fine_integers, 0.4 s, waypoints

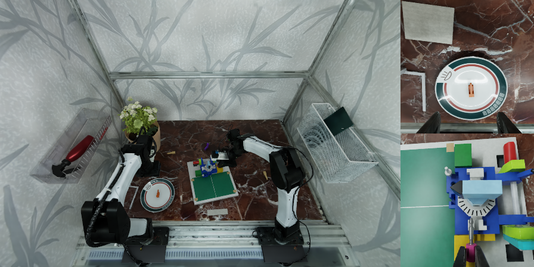R 338 -54 70, -11 55 -83, 99 16 -3, 10. L 245 297 153, 13 0 -99, 1 -100 1, 59. Camera -125 54 902, 64 0 -77, 0 -100 -1
33797,-5399,6988,-17069,-19933,-4970,1021,24482,29686,15306,31298,151,2031,5930

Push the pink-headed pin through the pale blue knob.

34295,-4816,7275,-17125,-20100,-5160,0,24475,29684,15296,31298,150,2030,5992
